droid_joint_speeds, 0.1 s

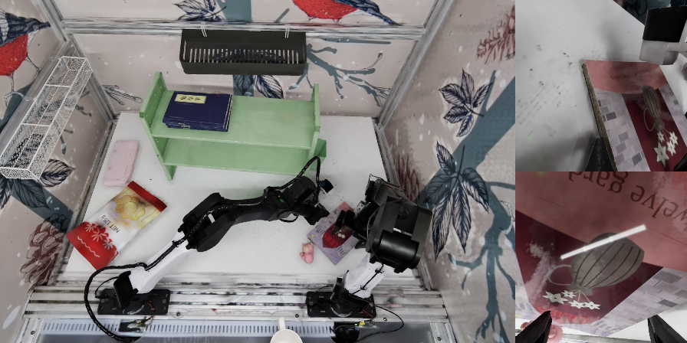R joints -22 96 52 -61 -13 4, 202 -349 24, -17 30 -94, -48 -86 -18, 81. L joints -59 150 115 -2 21 -14, 296 -295 14, 8 -81 -58, -84 -37 40, 0. Camera -163 -42 978, 55 -1 -84, 1 -100 2

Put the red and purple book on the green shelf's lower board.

[0.02, -0.04, 0.09, -0.13, 0.01, 0.02, 0.10, 0.00, 0.00, 0.01, -0.02, 0.01, 0.00, 1.00]
